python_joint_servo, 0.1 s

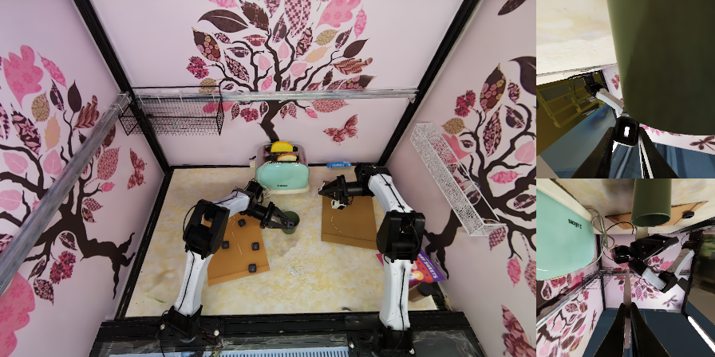R joints 2 138 125 -78 -80 90, 461 -125 210, -3 98 -19, -100 -3 1, 9. L joints -18 132 93 -44 83 -83, 360 8 123, -30 -94 -14, 91 -33 25, 31. Camera -85 39 907, 65 5 -76, 8 -100 0
right.servo_j([0.029, 2.407, 2.187, -1.366, -1.389, 1.569])
right.gripper.move(0.009)
left.servo_j([-0.318, 2.306, 1.624, -0.761, 1.448, -1.450])
left.gripper.move(0.031)

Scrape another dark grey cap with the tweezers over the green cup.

right.gripper.move(0.000)
left.servo_j([-0.298, 2.166, 1.493, -0.902, 1.447, -1.072])
left.gripper.move(0.020)
